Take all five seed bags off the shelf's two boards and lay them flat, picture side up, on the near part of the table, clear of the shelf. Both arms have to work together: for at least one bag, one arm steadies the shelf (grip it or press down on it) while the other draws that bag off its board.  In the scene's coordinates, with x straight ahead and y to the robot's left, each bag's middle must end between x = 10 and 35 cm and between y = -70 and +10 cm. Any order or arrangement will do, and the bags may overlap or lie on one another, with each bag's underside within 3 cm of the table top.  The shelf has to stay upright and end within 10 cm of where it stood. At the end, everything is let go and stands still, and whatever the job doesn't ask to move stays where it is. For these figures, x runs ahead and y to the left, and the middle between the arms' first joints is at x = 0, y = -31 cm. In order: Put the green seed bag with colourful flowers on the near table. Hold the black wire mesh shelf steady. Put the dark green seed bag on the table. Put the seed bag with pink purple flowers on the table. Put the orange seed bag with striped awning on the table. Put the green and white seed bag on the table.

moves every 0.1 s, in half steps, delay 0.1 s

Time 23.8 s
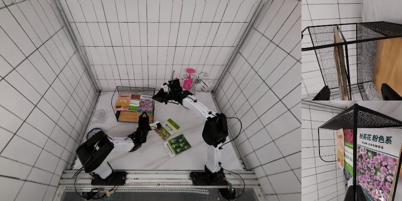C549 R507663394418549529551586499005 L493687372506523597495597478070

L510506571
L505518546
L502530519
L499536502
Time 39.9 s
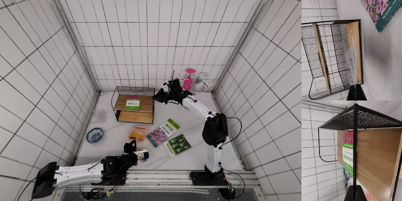C549 R506663394418549529551586499005 L477698329523538590488592464002

L495568497485500504499
L505536498486502496499
L509528500487502494499
L504536497485502499514
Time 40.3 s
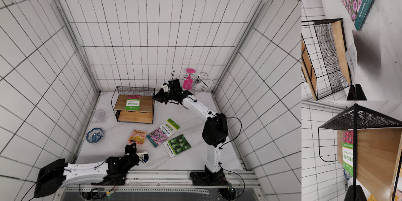C549 R506663394418549529551586499005 L476708329521545587485589457002

L500548496480502504510
L499554493482504505507
L500550496488502501500
L503536495495502497538
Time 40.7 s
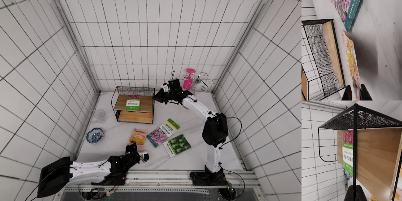C549 R506663394418549529551586499005 L476713329520552583484585450012

L500524496496502498538
L499512497499502497520
L499508497
L491510482
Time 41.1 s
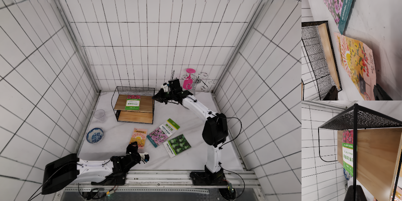C549 R506663394418549529551586499005 L477716328520553582484585449049

L484512468
L479502459
L470498461498496508500
L469478468504492511500
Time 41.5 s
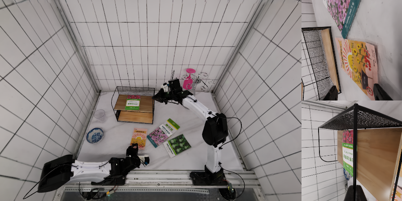C549 R506663394418549529551586499005 L479714324526552581486585449049

L475456473508490511500
L480440510515490510521
L475436548520490509521
L468444587521492512511
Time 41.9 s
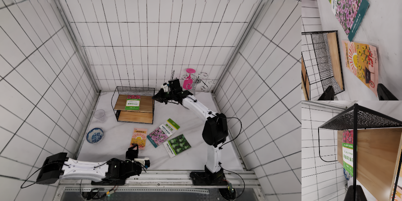C549 R506663394418549529551586499005 L479707321527550583489587451064

L484446599521504512500
L499458604519516511500
L513468604519526511500
L520466602523532507500
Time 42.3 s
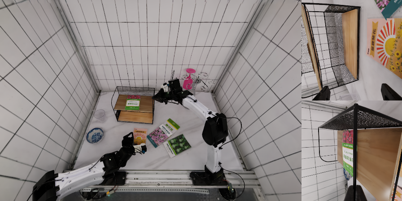C549 R506663394418549529551586499005 L471698338516542589494591458069

L525460602529534500500
L522452594534534494500
L520444589540530490500
L517438572542524491500
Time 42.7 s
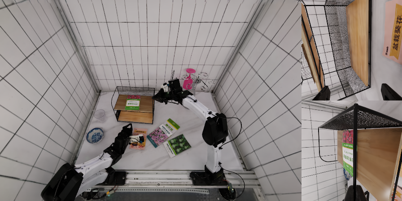C549 R506663394418549529551586499005 L468699355518539590489592462069

L514426560543516489500
L508416544534506494500
L502414532521494497500
L501434521514494498500
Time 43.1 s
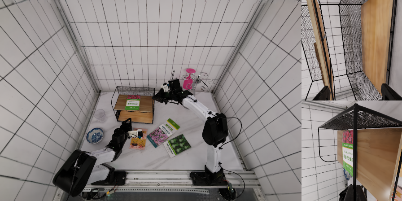C549 R506663394418549529551586499005 L467693363523526594492596475069

L498468510504496502500
L497512501493498506500
L498520499493500506500
L500510500
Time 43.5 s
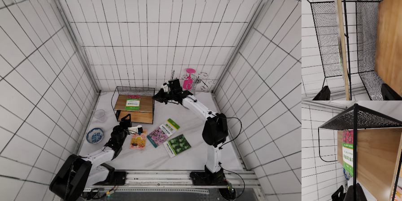C549 R506663394418549529551586499005 L467686365521521595494598480069

L500508500
L500506500
L500506500
hold
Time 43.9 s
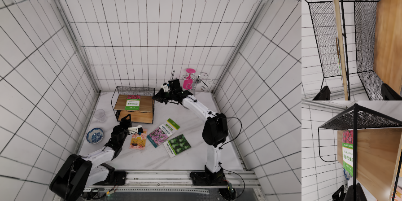C549 R506663394418549529551586499005 L467687365521522595493598479069

hold
hold
hold
hold
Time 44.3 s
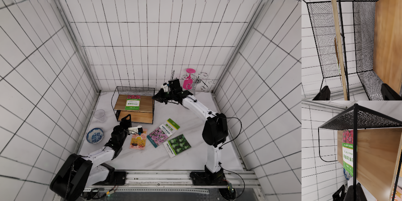C549 R506663394418549529551586499005 L467687365521522595492597479069

L497500530
L494502559497500501500
L495496566
L504476575506504496500
L514472578511506496500
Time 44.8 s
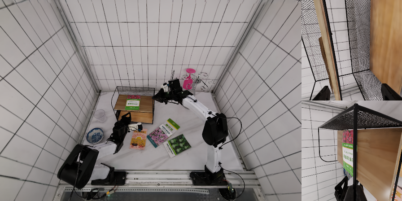C549 R506663394418549529551586499005 L465691373518528594491596474069

L516478569509506495500
L515482571509506495500
L513486575509506495500
L510488567506506496500
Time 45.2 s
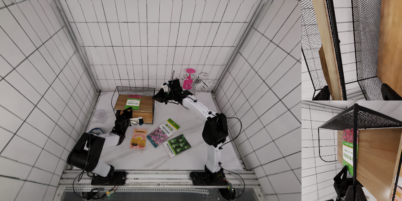C549 R506663394418549529551586499005 L467690385519526595491596475069

L509502542506504496500
L507518514504506497500
L505524503504506497500
L504530497
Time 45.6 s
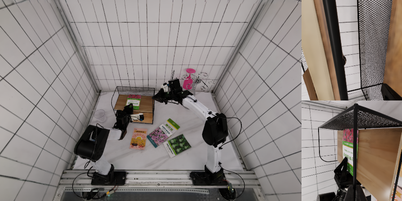C549 R506663394418549529551586499005 L467690392519523595492597478070

L500528480
L499526464
L498528453493504501500
L497528445490502502500
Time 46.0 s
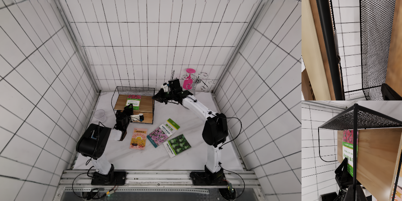C549 R506663394418549529551586499005 L467690391520519596493598482070

L495526445490502502500
L498526444490502502500
L497526445490502502500
L497526445490500502500
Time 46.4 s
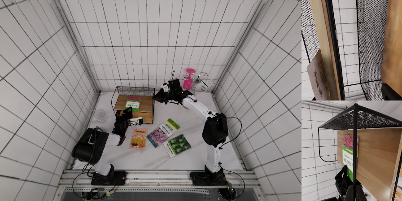C549 R506663394418549529551586499005 L467690384521519596493598482070

L498504457490500502500
L498484471491500500500
L500460480491500500460
L503446484494500499460
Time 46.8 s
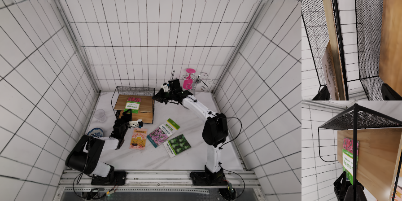C549 R506663394418549529551586499005 L467688378521520596492598481061

L506460492494500499460
L504484495492500498469
L500510496489500499479
L500512496491500500500
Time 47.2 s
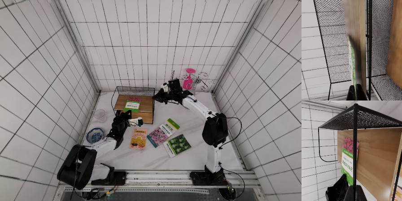C549 R506663394418549529551586499005 L467680377521520596492598482002

L500512496491500500500
L500510496492500498500
L501494494492500498499
L501478494494500499499
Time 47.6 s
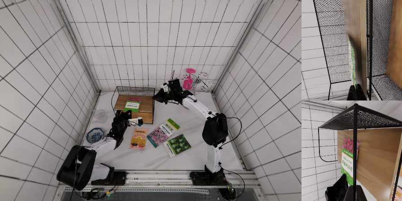C549 R506663394418549529551586499005 L467680377521521596492598481002

L500466491494500499499
L502456492
L503464495
L502478496
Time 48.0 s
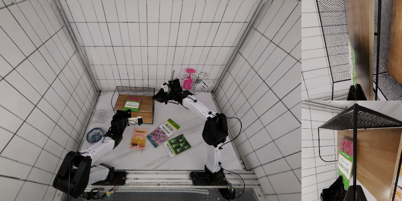C549 R506663394418549529551586499005 L467675376521523595491597478001

L501494498
L501492498
L502486501
L502484501504500495499
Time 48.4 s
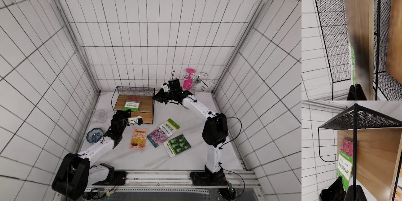C549 R506663394418549529551586499005 L467676376521526594490597476001

L502482501504500495499
L502484501504500495499
L502486501
L502490501
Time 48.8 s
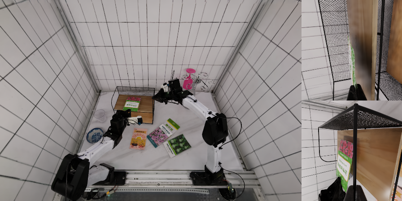C549 R506663394418549529551586499005 L467675376521525595492597477001

L502494501
L502494501
hold
hold
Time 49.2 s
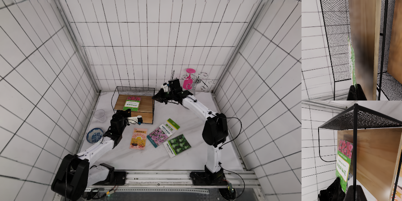C549 R506663394418549529551586499005 L467674376521524595492597477001

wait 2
L515500450507518499499
L530502399512536497499
L547512354513552495499
L563526344510560498499
L581540357504564502499
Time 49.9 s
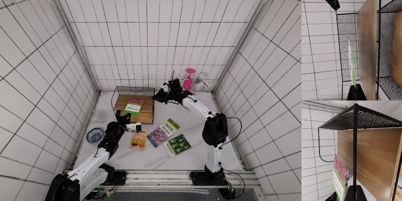C549 R506663394418549529551586499005 L470669361535512593495599489001

L589556369495564506499
L598568396489562510499
L605576419484558515499
L609584443486554516499
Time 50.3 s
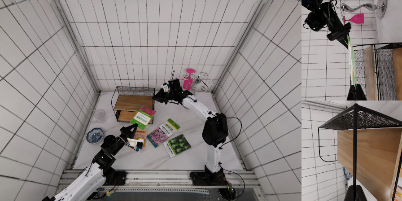C549 R506663394418549529551586499005 L485668340564504577496600498001

L610578459491552514499
L604572467497548507499
L599554469504548500499
L587542462510548494499
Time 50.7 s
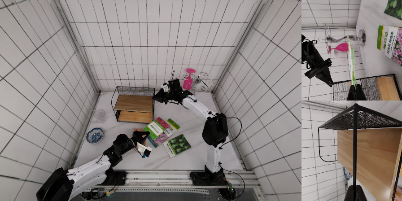C549 R506663394418549529551586499005 L502683334581519556485598488001

L578536457514546489499
R500500500499500502540 L567532448514542489499
R500500500499500502540 L558536443512538493499
R499494502498502504538 L546532444508532506499
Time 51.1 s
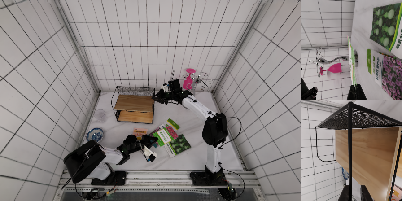C549 R507666393419552527554584498030 L514695328591520537482598490001

R497460505505502509511 L537536449503528517499
R497458505506504510506 L530544459498520532499
R495456506508504511500 L521570466491514547499
R494456508509502509500 L509598476488508543499
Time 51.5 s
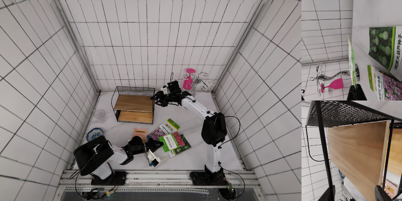C549 R507669393420554526555583495054 L522696322594523525477597495001

R497458507509502509500 L497624488490502535499
R511454501510500507500 L486624491492500527499
R523450493508500506500 L486592493497500516499
R542442482507498503500 L490548493
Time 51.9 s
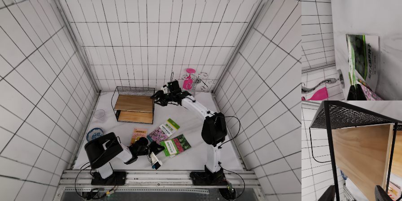C549 R507667394419552527553584496054 L524711320589540522462592490001

R563440475505498503500 L492536494
R575448467 L488534492503502504540
R576460461 L486528491502502505540
R549480466496494498500 L485522490500502504534
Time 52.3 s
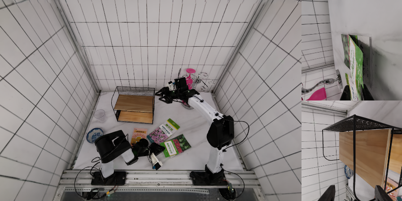C549 R516657392419549532551586498054 L524715320590538522463592491027

R524498469496492498500 L483526490499502506510
R505510476495492497500 L466528484498502508505
R500514480495492497500 L446528479498502510500
R501508483496494498500 L436520476498502510500
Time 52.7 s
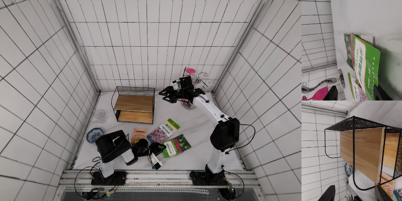C549 R521655391419549532551586498054 L524715320590537523464593492049

R501506485498494499500 L440500478499504506500
R500504487 L458472482
R501500489 L467466480497506507500
R501496494 L472468476492506512500
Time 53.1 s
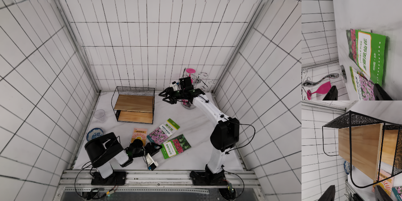C549 R521656389418550529552586498054 L518708320591533525467594495049

R502494496 L472482476487506518500
L473488478484504524500
L473488483484504524500
L475512484484504524500
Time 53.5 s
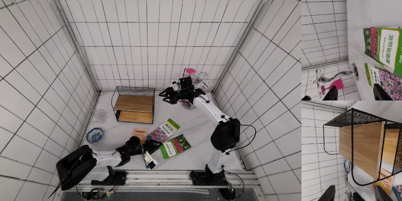C549 R521655388418550529552586499054 L517693319592529525471596498049

L477544483482504525500
L479566483482504525500
L484556486486504520500
L487544490490504515500
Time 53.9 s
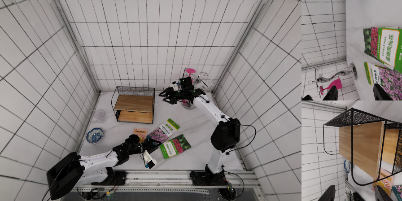C549 R521656388418550529552586499054 L515691318591534524467594495049

L489538490491504514500
L491530491493504510500
L494520493497502507500
L495510496
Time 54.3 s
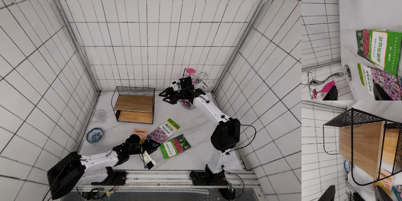C549 R521656388418550529552586499054 L514695317589539522462592492049

L497506496
L499504497
hold
hold
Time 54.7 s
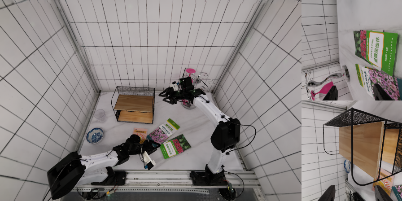C549 R521656388418550529552586499054 L513696317589541521460591492049

hold
hold
hold
L501496503
L501496503
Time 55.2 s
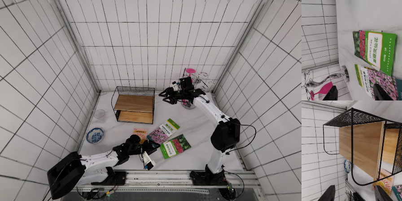C549 R521656388418550529552586499054 L513697317589541521460591491049

L501496503
L501496503
L501496503
L501496503
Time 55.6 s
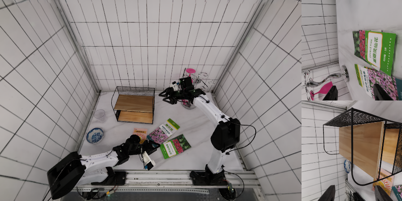C549 R521656388418550529552586499054 L513697317589541522460591491049

L501496503
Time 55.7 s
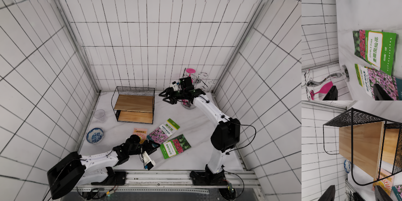C549 R521656388418550529552586499054 L513697317589541522460591491049

done
